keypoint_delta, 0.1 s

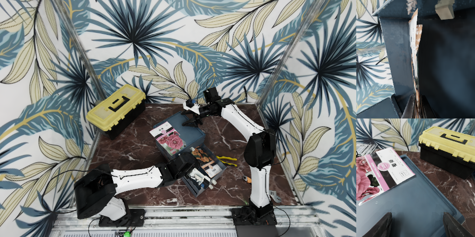R 38 658 530, -89 45 -4, -7 -4 100, 71. L 111 757 332, 64 58 50, -46 81 -35, 6. Camera 894, 1 78 63, 100 -1 0

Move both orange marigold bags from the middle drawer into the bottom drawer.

R500512505502502493503509503 L501497501505493502499502498
